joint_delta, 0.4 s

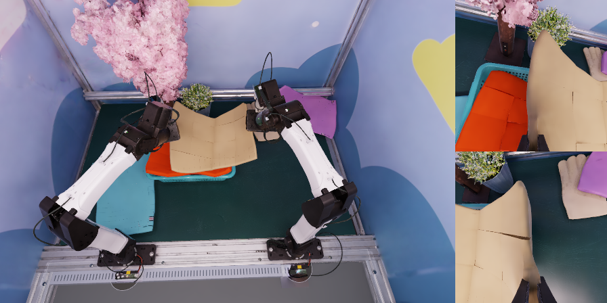R joints 22 89 105 -67 0 22, 360 -156 303, 54 22 -81, 7 -97 -22, 9. L joints -33 83 87 -50 -17 -35, 356 133 289, 72 -11 -68, 6 -97 22, 9. Camera -189 -40 984, 54 -3 -84, -4 -100 1

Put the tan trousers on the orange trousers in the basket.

R615584489624589621491 L682424333683634634491
